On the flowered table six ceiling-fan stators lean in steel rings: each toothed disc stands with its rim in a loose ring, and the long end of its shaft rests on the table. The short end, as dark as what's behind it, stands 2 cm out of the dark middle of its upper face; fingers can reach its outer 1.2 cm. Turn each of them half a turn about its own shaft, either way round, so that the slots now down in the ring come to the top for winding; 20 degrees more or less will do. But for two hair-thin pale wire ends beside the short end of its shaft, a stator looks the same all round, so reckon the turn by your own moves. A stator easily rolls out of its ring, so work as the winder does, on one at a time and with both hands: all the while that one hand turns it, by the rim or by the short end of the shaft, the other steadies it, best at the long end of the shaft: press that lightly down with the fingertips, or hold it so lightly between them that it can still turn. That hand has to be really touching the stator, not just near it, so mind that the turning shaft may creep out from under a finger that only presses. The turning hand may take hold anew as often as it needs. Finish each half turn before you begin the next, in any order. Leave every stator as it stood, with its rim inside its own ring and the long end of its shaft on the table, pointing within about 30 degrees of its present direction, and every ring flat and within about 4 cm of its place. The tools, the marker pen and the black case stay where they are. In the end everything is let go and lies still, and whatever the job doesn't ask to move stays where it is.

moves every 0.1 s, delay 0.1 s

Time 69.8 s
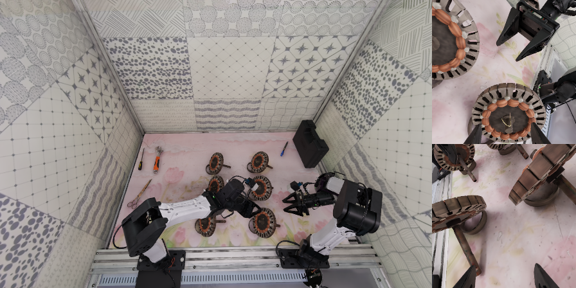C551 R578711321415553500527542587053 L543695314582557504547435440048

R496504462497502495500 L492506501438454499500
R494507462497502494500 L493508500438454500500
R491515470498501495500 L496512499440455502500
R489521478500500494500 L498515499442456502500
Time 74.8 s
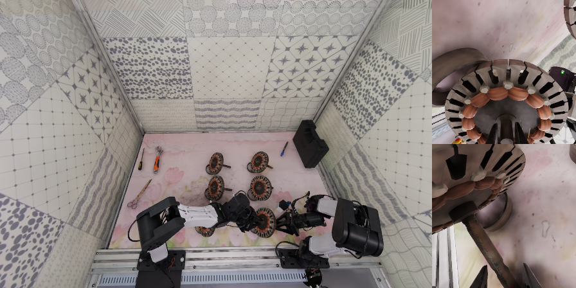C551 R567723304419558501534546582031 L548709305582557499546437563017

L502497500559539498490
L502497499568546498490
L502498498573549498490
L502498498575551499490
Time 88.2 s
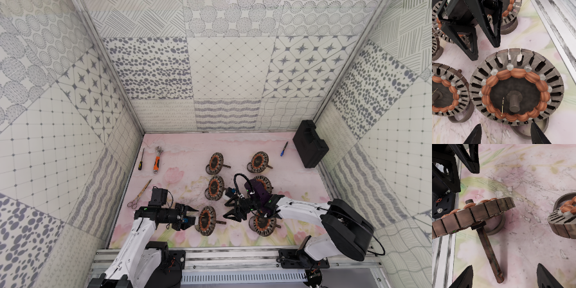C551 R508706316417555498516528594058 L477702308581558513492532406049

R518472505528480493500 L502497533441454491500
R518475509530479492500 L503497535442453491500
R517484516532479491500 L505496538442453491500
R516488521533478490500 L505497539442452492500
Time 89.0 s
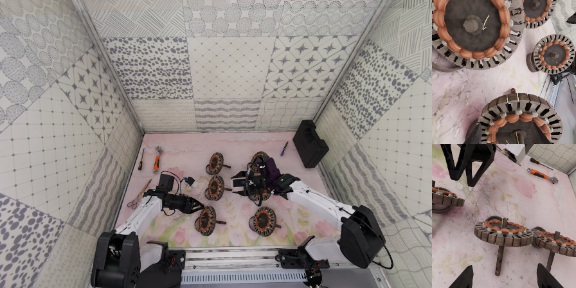C551 R517689339421558518490459591059 L481703321582557507555427459049

R495550515530478490500 L506500544443452494500
R492554510529480491500 L507501545443452494500
R489557502524482492500 L508502547445453495500
R487555499521485493500 L509503549446453495500
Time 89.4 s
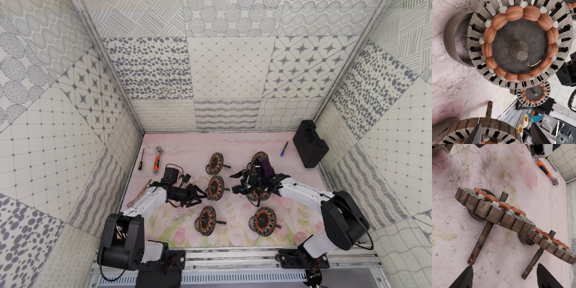C551 R518702348424561524472437572059 L484703330582557506553420528049

R486544496514488496500 L510505546459462497500
R486534492508490498500 L510507542471470499500
R487521488503492499500 L505506532485480500500
R490515485500493499500 L500503525493485501500
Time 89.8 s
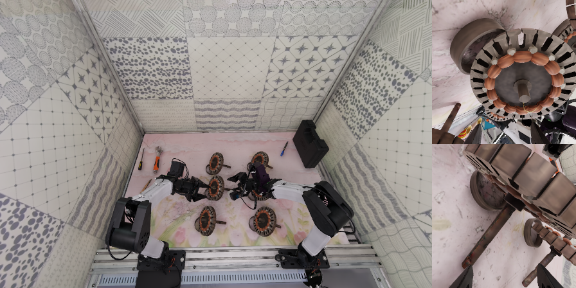C551 R516714352425560529465428560059 L489705339582556506536440572049

R493514481498493498500 L496501521498489502500
R494516479496493498500 L495501519501491502500
R495518478495494498500 L495501518502492503500
R495518478494494498500 L495502517502493503500
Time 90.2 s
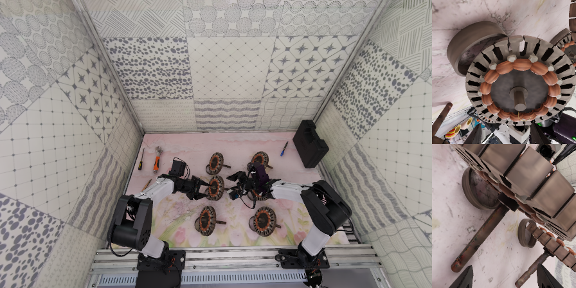C551 R515713354424558531466425556059 L489705341582556507531444577049

R496517480494494498500 L495502514502494502500
R498511486496496498500 L496501511502496501500
R500506491497497499500 L498501507
R500503493497498500500 L498501503
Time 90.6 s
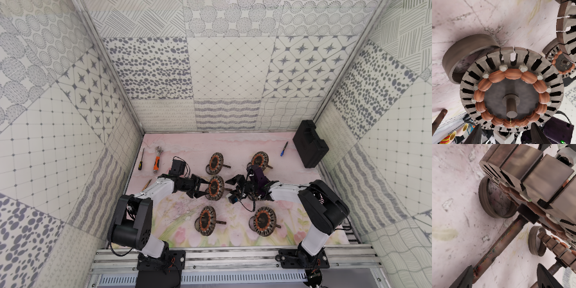C551 R514717350424560526462427557059 L489705344581558512529443577049

R500502496
R501501498
hold
hold
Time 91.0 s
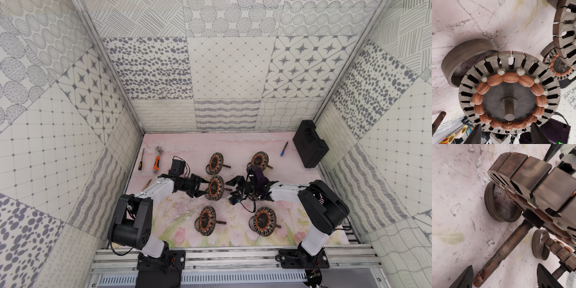C551 R514717348424560524461428558059 L489705344581558513528443577049

hold
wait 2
R497504502500501500495 L505502500
R493507503500502500495 L509504502
R490510504500503501495 L512507503501500500500
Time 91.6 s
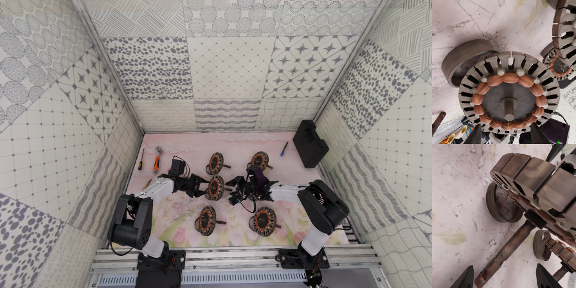C551 R514718348424561523461429558056 L488706345581558513528443577049

R487509505501503502495 L514508504
R488504507503504502495 L513506503502500499500
R491501509503504502495 L510507502
R494499507503503501495 L506507500
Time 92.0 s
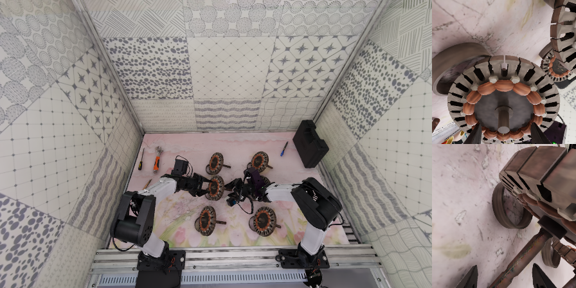C551 R511722347424561523461430560049 L492707347581557514528441576049

R496499506502503501495 L505507497
R497499504501502500495 L504507495
R497499504501502500495 L503507494
R497500503501502500495 L503508494
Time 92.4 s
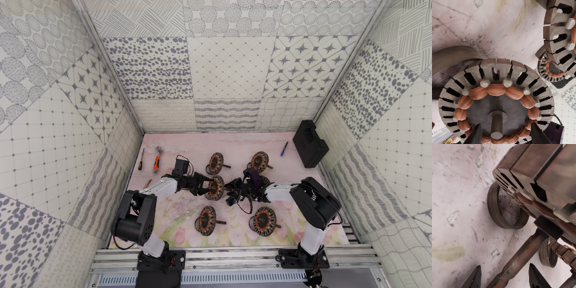C551 R511722348423560524463428559042 L492706348582556516527440575049

R497501503500502500495 L502508494
R498501502500502500495 L502507495
R498501501500501499495 L501503497
R498501501501501499495
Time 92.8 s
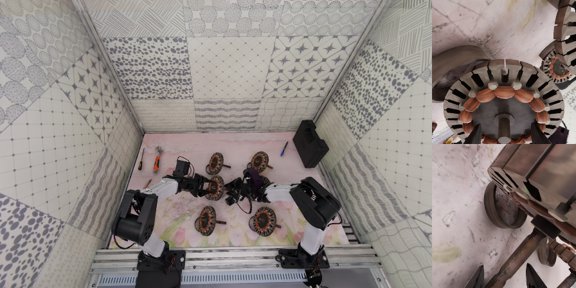C551 R510721349424559525464428560037 L493708347581557514527442576049

R499501501501500499495
R499501501501499499508
hold
hold
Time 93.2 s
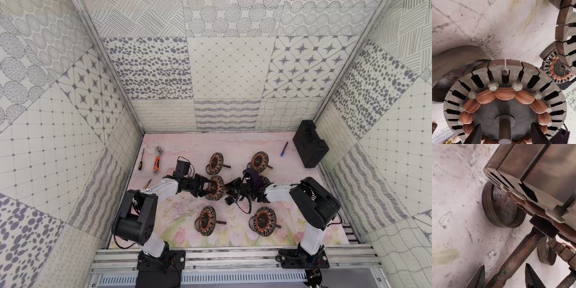C551 R510721349424559526465428560036 L493708347581557514527442576049

R500500500 L500500499500500500460
R500500499 L500500498500500500460
R501500499 L500500499501500500471
L500499499501500500484
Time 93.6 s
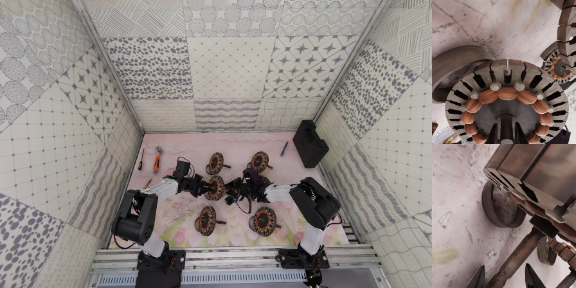C551 R510721349424559526465428560036 L493709346581557514527442577017

L501498500512508502484
L502497500524516504484
L502497500543529508490
L502497500560541511490
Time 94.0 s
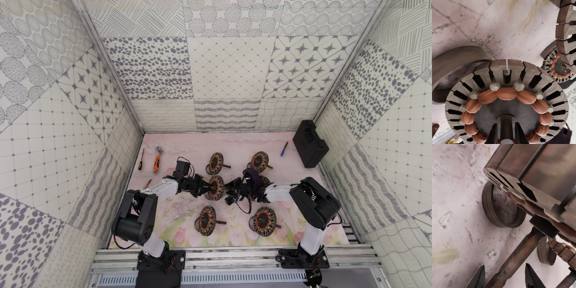C551 R510721349424559526465428560036 L493709346581557514531438572017

L502497500570548512490
L502497500575551513490
L502497499578554514490
L503498499581556515490
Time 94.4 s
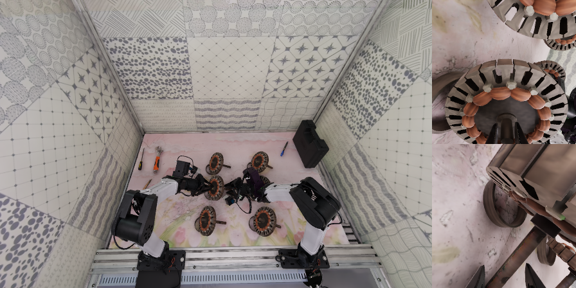C551 R510721349424560526464428559036 L493708346581557515555418517017

L503498499584558515490
L503499499587560516490
L503499499590562516490
L503499499593564517490
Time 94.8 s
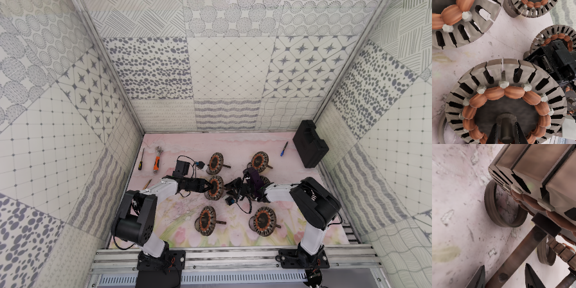C551 R510721349424560526464428559036 L493708346581557515556434450016

L503500499596567518490
L503500499599569518490
L503500499601570519490
L503500499604572519490
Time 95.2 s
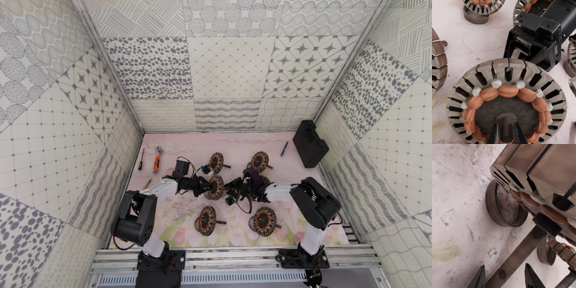C551 R511721349424560526463428559035 L493708346581557516531482407016

L503500499596567518490
L503500499588561516490
L504500498570549513490
L504501498553538510490
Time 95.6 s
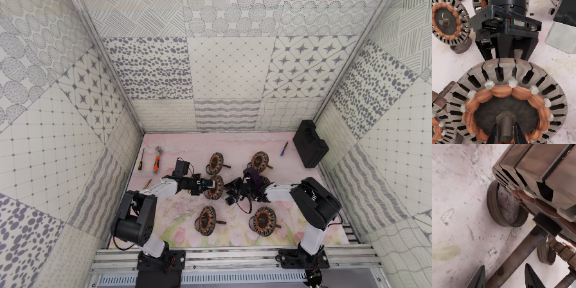C551 R511721349424560526463428559035 L493708346581557516490540409016

L504500498536526507490
L504500497521516504490
L504500497513511503490
L504500497510509502490
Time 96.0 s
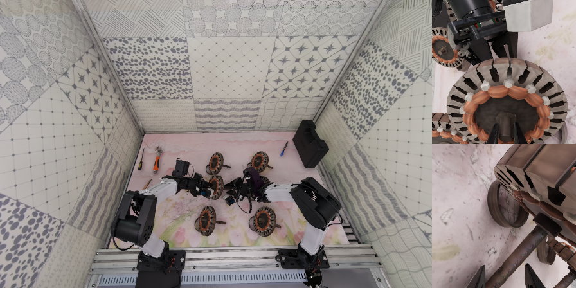C551 R511721349424560526464428559035 L492708347581557517470564429016

L504500497509509502490
L505500497509508502490
L503501499508510502523
L502502501508512502523
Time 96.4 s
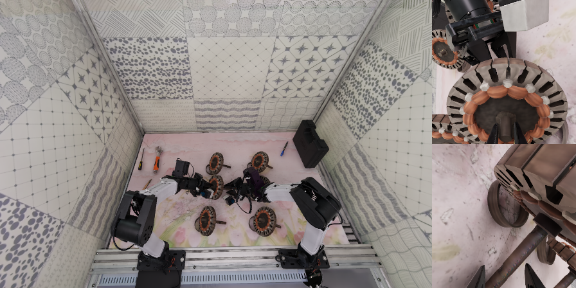C551 R511721349424560526464428559035 L492708347581557516468565432017

L502502502497504500519
L501497502486494498500
L501496502471482495500
L501496502459473493500
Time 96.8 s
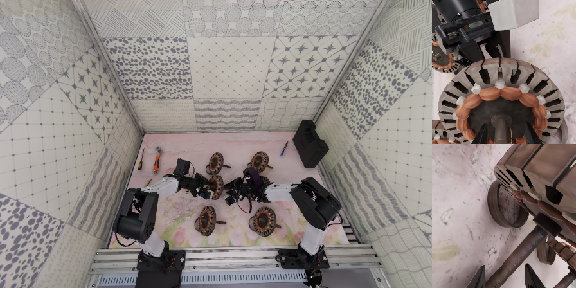C551 R511721349424560526464428559035 L493709346580558513466563431037

L501496502459473493500
L501496502464476494500
L501496503475484495500
L501496503485490497500
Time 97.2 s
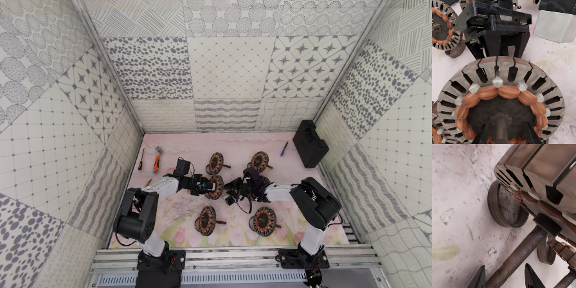C551 R511721349424560526464428559035 L493709346580558513488537408037

L501496503491495498500
L501496503495497498500
L501496503497499499500
L501496503
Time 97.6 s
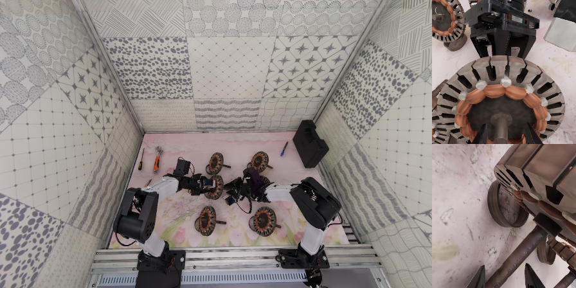C551 R511721349424560526464428559035 L493709346580558512494529404037

L501496503
L501497502
L500497501
L500498500
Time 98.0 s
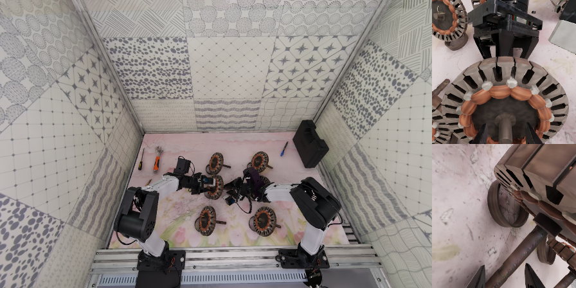C551 R511721349424560526464428559035 L493709347580558512495527404037

hold
hold
hold
hold
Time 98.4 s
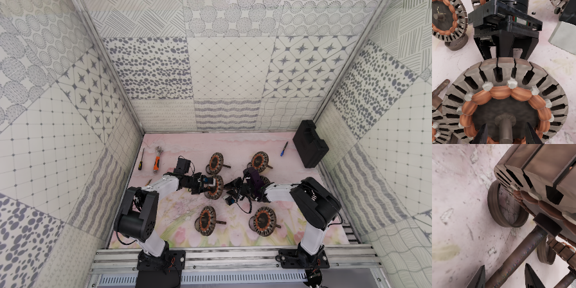C551 R511721349424560526464428559035 L493709347580558512495527404037

hold
hold
L500500500500500500463
L500500500500500500463
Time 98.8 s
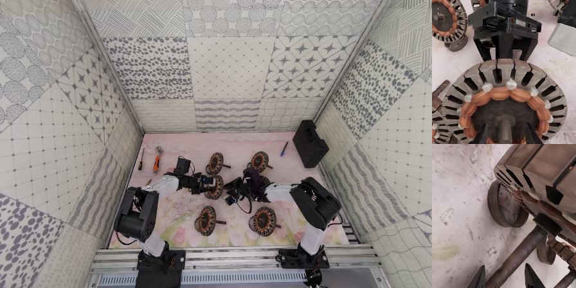C551 R511721349424560526464428559035 L493708347581558512494527404027

L500500500500500500484
L499500500500500500484
L500499500509506501484
L501498500518513502490
L502498500533523504490
L501498500545531506490
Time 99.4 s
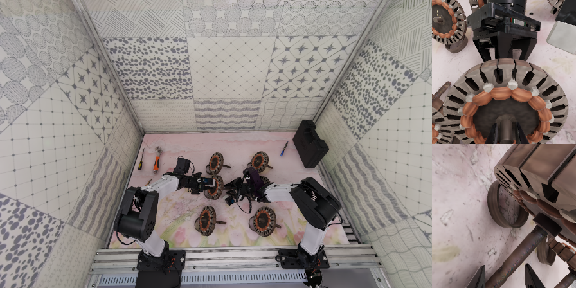C551 R510721349424560526464428559035 L493708347581558511490532406018

L502498501546531506490
L502498501542528505490
L503498501530520504490
L503498501522514503490
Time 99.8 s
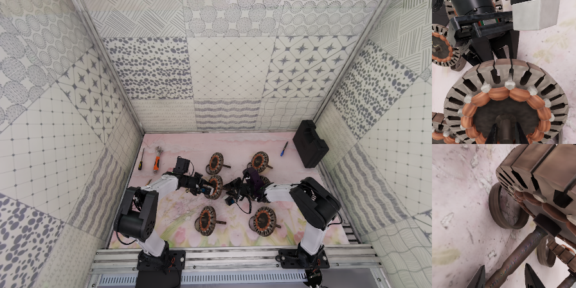C551 R510721349424559525464428559035 L492708347581558511468559426018

R502501501 L504498501515509502490
R502501502 L504498501511507501490
R502501502 L504498501510506501490
R502501501 L504498501510506501490
